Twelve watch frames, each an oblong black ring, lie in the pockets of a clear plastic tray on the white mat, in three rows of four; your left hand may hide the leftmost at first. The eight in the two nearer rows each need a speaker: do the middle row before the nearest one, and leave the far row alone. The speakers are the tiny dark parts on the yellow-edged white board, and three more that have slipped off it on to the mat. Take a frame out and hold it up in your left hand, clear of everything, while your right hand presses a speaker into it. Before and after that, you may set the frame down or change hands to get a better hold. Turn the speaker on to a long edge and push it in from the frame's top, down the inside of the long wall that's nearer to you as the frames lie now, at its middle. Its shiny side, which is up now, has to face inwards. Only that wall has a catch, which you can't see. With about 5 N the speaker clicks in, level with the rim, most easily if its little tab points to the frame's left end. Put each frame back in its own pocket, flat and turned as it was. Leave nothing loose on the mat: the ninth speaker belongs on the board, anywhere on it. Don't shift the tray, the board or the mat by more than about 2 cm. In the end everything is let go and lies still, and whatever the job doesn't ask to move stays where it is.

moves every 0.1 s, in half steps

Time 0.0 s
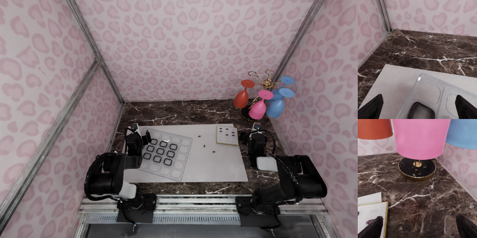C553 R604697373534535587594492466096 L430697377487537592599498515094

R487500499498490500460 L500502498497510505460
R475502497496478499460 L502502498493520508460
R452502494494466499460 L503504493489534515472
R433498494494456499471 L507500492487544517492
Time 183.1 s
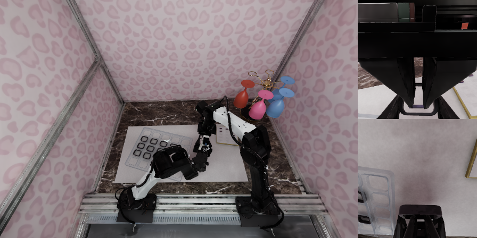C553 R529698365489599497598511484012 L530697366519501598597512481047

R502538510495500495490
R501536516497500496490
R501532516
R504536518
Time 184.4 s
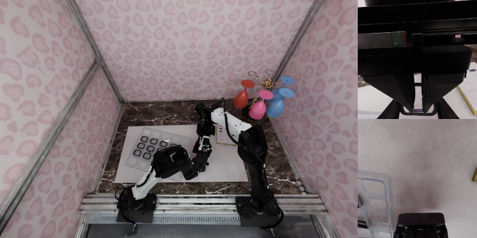C553 R528702365489599494598510484012 L529699366519503598597515481047

R505508513 L502480502503500493490
R504506511 L502478502504500491490
R506504509 L504478499505500493490
R506504509 L504478499505500493490
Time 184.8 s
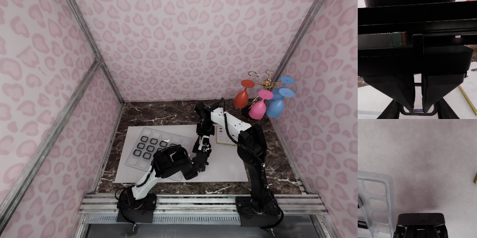C553 R528703366489599494598510485012 L529699367518503598597515481047

R506504509 L504480499505500493490
R506504507 L504480499505500493490
R508504507 L506480499505500493490
R507504505 L506482499503500493490
R507504503 L506486499
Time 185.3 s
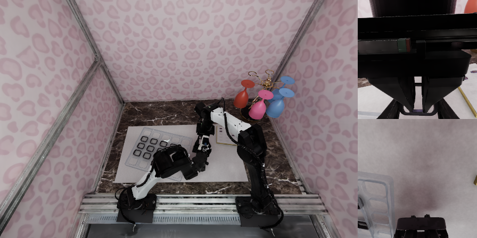C553 R528703366489599495598510485012 L529699367518503598597514482047

R507504503 L506486499
R507504503 L506486499
R507504503 L504486499
R507504503 L504488499
R505504503 L504488499
R505502503 L504488499
R505504503 L504488499
R505504503 L504488499
R505504503 L504490499
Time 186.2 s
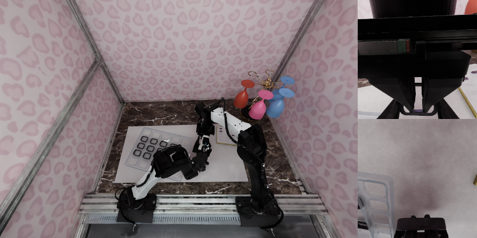C553 R528703366489599495598510485012 L529699367518503598597514482047

R505504503 L504490499
R505504503 L504490499
R505504503 L502490500
R505504503 L502490500
R505504503 L502490500
R505504503 L502490500
R505504503 L500492500
R505504503 L500492500
R505504503 L500492500
R505504503 L500492500
R505504503 L500492500
R505504503 L500492500
R505504503 L500492500
R503494495500500498514 L500492500
R503484487500500498510 L500492500
R503486487500500498507 L500494500
R503488487
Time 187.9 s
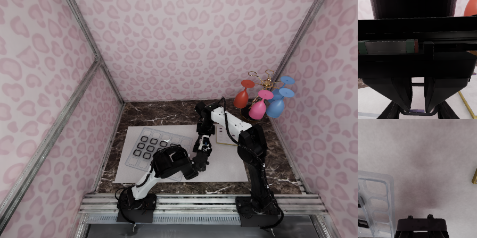C553 R528702366489599495598510485020 L529697366518502598598513482047

R503492487
R503494487
R503496487
R503484487
R503474485502500500500
R503456485507500503500
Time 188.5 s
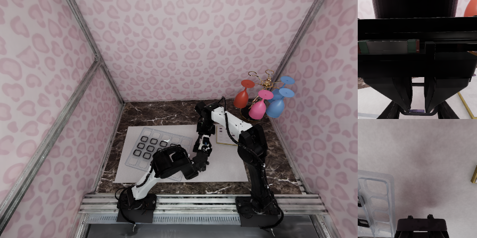C553 R528701366489599495598511485020 L529696367518501598598512482047

R501440485511500504500 L498506500
R501448485509500504500 L498512500
R501462485505500503500 L498524498496500511490
R499476484 L496536499493502516490
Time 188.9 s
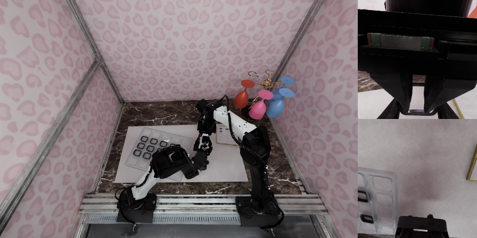C553 R529696367487599499598513485020 L530692367518497598598506483047

R499480484 L496540499491500516490
R499480484 L496540499493500516490
R499480484 L496538499493502516490
R499480484 L496538499493500516490
R497480486 L496538499493500516490
